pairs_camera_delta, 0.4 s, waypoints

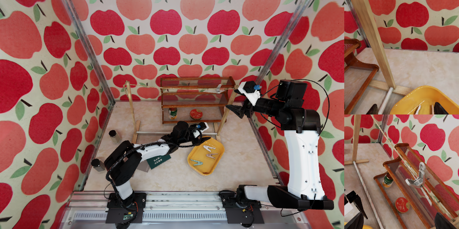R 258 -66 592, -70 -29 65, 54 -82 21, 79. L 188 104 783, 92 -11 38, 31 81 -51, 57. Camera 882, 1 -64 -77

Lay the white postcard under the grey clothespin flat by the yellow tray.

R: rotation rx=+0.1 ry=+0.1 rz=-0.1 grip=+1 | L: position x=-36 y=-67 z=-49 rotation rx=+8.3 ry=+14.2 rz=-17.8 grip=+3
